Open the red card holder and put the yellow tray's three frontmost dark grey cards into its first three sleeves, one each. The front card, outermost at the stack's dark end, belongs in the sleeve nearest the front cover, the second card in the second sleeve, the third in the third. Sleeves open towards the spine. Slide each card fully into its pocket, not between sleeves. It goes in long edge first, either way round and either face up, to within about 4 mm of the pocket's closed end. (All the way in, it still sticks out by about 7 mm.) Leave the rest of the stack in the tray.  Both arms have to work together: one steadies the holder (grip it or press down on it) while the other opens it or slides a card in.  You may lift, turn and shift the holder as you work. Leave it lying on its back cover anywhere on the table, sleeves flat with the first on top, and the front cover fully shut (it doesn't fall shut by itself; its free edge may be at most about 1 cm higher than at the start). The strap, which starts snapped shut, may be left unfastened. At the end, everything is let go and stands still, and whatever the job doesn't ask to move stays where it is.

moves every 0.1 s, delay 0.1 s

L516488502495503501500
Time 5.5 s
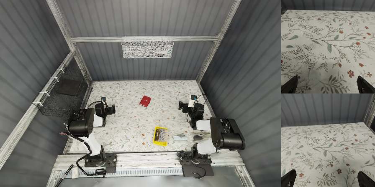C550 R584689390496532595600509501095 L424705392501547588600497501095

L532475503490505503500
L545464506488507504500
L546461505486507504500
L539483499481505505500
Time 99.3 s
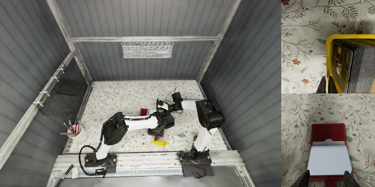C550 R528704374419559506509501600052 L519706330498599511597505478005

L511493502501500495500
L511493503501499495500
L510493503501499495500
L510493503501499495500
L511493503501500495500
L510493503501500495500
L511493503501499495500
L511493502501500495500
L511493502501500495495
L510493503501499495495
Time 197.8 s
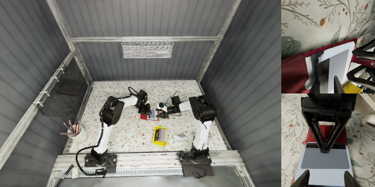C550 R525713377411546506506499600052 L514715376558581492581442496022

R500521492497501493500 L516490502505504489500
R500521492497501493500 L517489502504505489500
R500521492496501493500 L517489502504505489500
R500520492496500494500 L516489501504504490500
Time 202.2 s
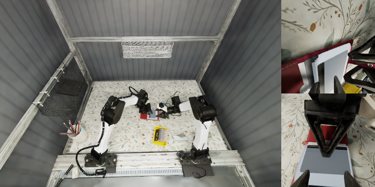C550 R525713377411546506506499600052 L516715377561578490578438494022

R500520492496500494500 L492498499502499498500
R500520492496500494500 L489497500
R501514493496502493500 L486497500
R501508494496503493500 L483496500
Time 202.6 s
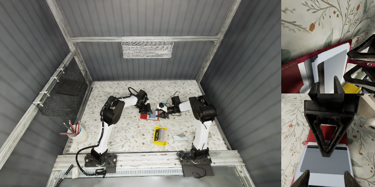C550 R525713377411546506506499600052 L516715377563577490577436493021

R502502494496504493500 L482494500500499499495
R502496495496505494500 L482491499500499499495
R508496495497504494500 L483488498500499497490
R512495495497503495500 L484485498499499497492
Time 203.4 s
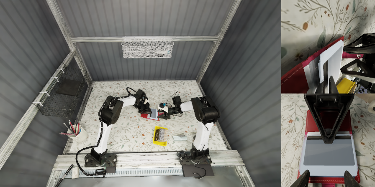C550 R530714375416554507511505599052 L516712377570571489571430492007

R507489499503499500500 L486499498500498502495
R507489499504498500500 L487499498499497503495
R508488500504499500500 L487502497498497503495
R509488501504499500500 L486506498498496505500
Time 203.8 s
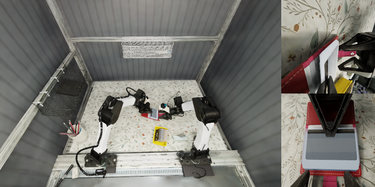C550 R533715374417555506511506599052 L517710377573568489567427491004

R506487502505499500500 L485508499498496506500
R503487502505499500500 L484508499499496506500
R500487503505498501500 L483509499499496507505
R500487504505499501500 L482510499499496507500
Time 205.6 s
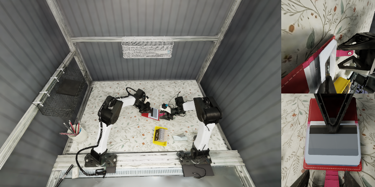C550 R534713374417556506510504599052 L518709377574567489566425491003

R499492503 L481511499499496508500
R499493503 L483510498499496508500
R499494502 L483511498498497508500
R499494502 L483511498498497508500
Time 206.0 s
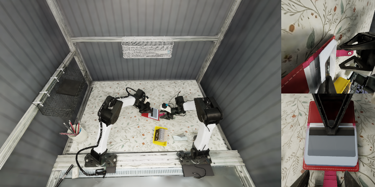C550 R534713374417556507510503599052 L518709377574566489566425491003

R499494502 L483510498498497508500
R499494502 L484510497498497508500
R499494502 L484510497498497508500
R499495502 L484510497498497508500
R499497501 L484510498498497508500
L484511498498497508500
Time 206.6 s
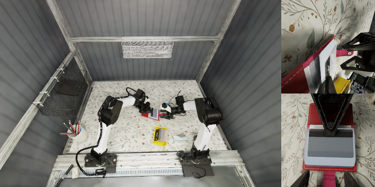C550 R534712374417555508510502599052 L518709377574566489566425491003

L485510497498497507500
L485510497498497507500
L483513497498497506500
L481516497498497505500
L479519498498498505500
L478521498497498505500
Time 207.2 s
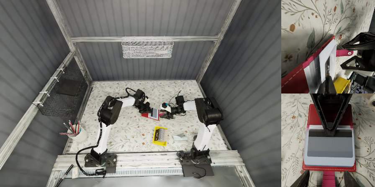C550 R534712374417555508510501599052 L517709377575565490564424491003

L477523498497498506500
L477526498498498506500
L476528498498498507500
L476530499498498508500
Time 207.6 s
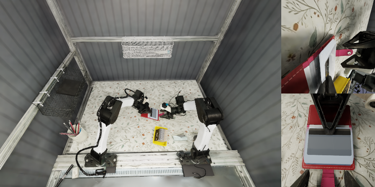C550 R534711374417555508510501599052 L516710377578562489562422492003

L477529499498498510500
L478529499498497510500
L479527498498497512514
L480524498498497514506
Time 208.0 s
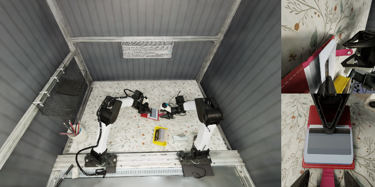C550 R534711374417555508510501599052 L515711377577563490563423491007

L484518498498497514506
L491508499499499510500
L496501501500499509510
L499496502500500507508
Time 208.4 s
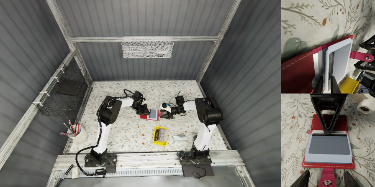C550 R534711374417555508510501599052 L511715377569572491572431494018

L500497501500500505500
L499499500500500504500
L497501499499500503500
L497500500
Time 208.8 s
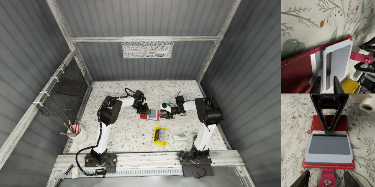C550 R534711374417555508510501599052 L512714377567574491574433494021

L498499501
L499498502
L499498502
L499499502
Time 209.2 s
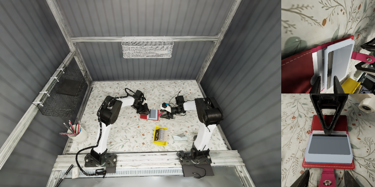C550 R534711374417555508510501599052 L511714376566574491574433494021

L499499502
L499499502
hold
L499499502
L499499502
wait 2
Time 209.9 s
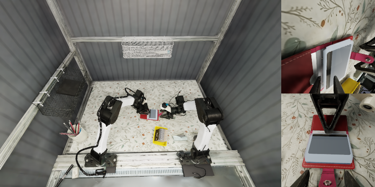C550 R534711374417555508510501599052 L512714377566575491574434494021

hold
hold
hold
hold
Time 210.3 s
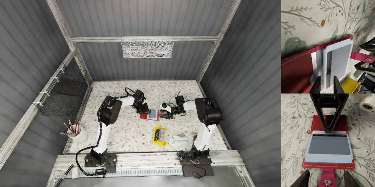C550 R534711374417555508510501599052 L511714377566575491575434494021

L500497501500501500500
L501493501500502499500
L501491502
L501492500499503498500
L502496498498503497495
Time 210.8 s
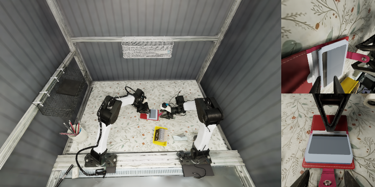C550 R534711374417555508510501599052 L512711378566575491574434491020

L504498496498502496495
L505502495497501496491
L506503495497501495492
L507504495497501495493
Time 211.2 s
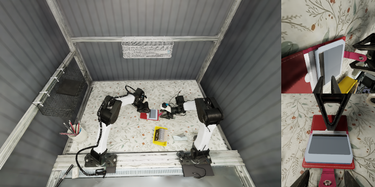C550 R534711374417555508510501599052 L513711378566574490574433490009

L507505495497501496495
L506505495497500496495
L506505496497500497500
L505503496497500497500
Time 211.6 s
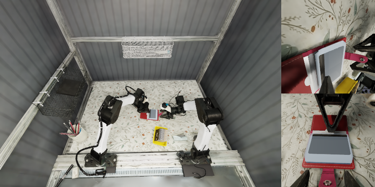C550 R534711374417555508510501599052 L513712379567574490573432490000

L504503495497500497500
L504502495497500497505
L505501495498500497500
L504501495497500497500
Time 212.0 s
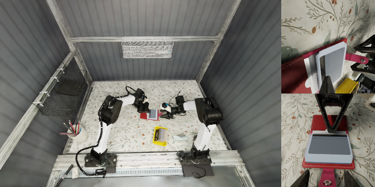C550 R534711374417555508510501599052 L513712379567574490573432490000

L504501495497500497500
L504501494497500497500
L504501494497501497500
L504501494497501497500
L504501494497501497500
L504501494497501497500
L504501494497501497500
L503501495498500498500
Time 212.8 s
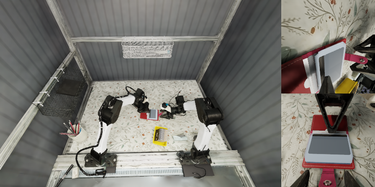C550 R534711374417555508510501599052 L514712378568573489572431491000

L502501496
L501501497
L501501497
L501500498
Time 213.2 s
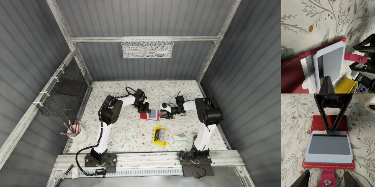C550 R534711374417555508510501599052 L514712378569572489571430491000

L500501498
L500500498
L500500498
L500500498
L500500498
L500500498
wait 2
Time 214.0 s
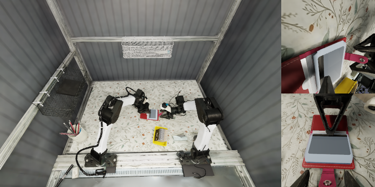C550 R534711374417555508510501599052 L514713377569572489571431492000

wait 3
L500500500
L500501500
L500502500
L500503501
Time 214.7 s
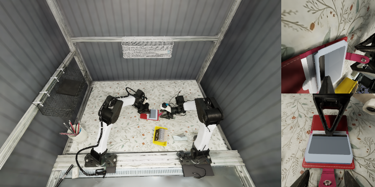C550 R534711374417555508510501599052 L514713377569572489571430492000

L500504501
L500505501
L499506500
L499507500
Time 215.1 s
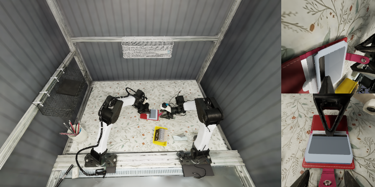C550 R534711374417555508510501599052 L514713377569572489571430492000

L499507500
L499506500
L499506500
L499506500
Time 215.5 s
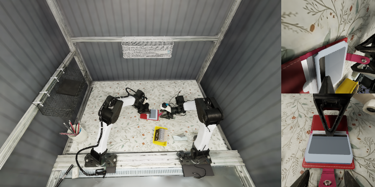C550 R534711374417555508510501599052 L514714377569571489571430491000

L499506500
L499506500
L499506500
L499506500
L499505500
L499503500
L499503500
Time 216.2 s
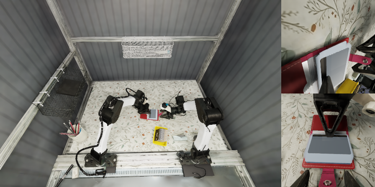C550 R534711374417555508510501599052 L514714377569571489571430492000

L499502500
L499502500
L499502500
L499502500
L499502500
L499502500
L499502500
L499502500
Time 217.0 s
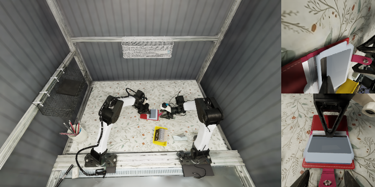C550 R534711374417555508510501599052 L514715377569571489571430492000

L499502500
hold
hold
hold
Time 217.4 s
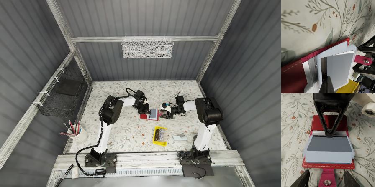C550 R534711374417555508510501599052 L514715377569571489571430492000

hold
hold
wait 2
R498500501499500496500
R495499501498501491500 L499502501
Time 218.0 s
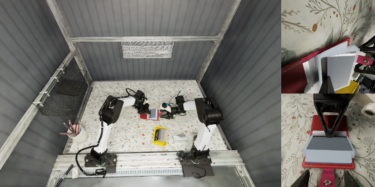C550 R534712374417556507510502599052 L514715377569571489571430492000

R494498503498502487500 L499502501
R492496506500503484500 L499503500
R496497508501503487500 L499503501
R498499508500504486500 L500503501
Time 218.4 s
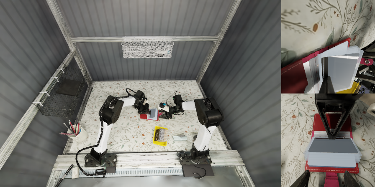C550 R531711373424564506510503599052 L514715377569571488571430492000

R499501508499504485500 L500503500
R499499508500504487500 L500503501
R500498508501503491500 L500503501
R503498508502503494500 L500503500
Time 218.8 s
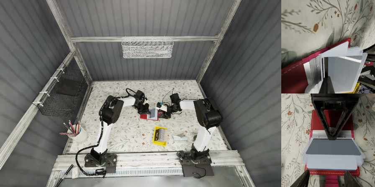C550 R530711373430571506512504599052 L514715377569571488571430492000

R503498508502502496500 L500502501
R502497509503501497500 L500502501
R501496509503501498500 L500502501
R501496509503501498500 L500502501
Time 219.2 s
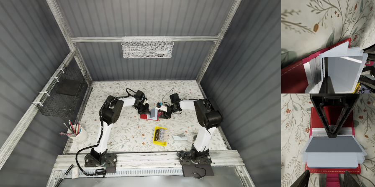C550 R530712373431572506513505599052 L514715377569571488571430492000

R501496509503501498500 L500502501
R501496509503501498500 L500502500
R500496509503501498500 L500502500
R500496510503501498500 L500502500
R500496508503501498500 L500502501
R501497506 L499502501
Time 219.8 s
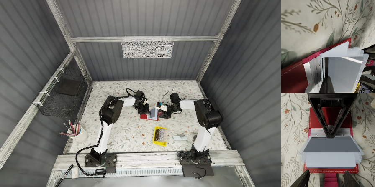C550 R530711374432573507513504599052 L514715377569571489571430492000

R501498505
R500498505
R500498505
R500497505
R500498505
R500497505
R500497505
R500497505
R500497505
R500497505
R500497504
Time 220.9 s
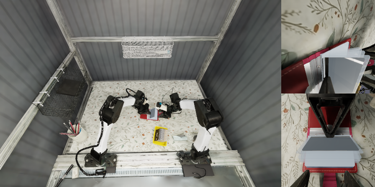C550 R531711374432573507514503599052 L514716377569571489571430492000

R499498503
R499499502
hold
hold
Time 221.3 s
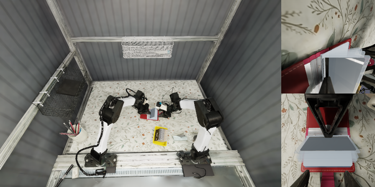C550 R531711375433574508514502599052 L514716377569571489571430492000

R497497501500500498500
R496495502500500495500
R495493501499500493500
R496493500499500492500
R497496499498500491500
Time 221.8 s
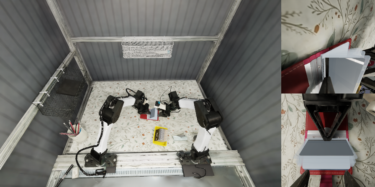C550 R529709376436577508513500599052 L514716377569571489571430492000

R497498498497501491500
R497500498497501491500
R497501498497501491500
R500503498497501493500
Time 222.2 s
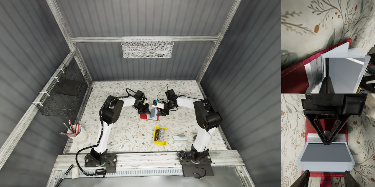C550 R526706376443582507513500599052 L514716377569571489571430492000

R502505498498501495500
R503507498497501497500
R503506498498501498500
R502506498
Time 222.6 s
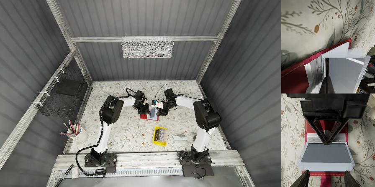C550 R526706376445583507513501599052 L514716377569571489571430492000

R501505499
R501505499
R501505499
R501505499
R501505499
R501505499
R501505499
R500505499
R500504499
R500504499
R500504499
R500504499
R500504499
R500504499
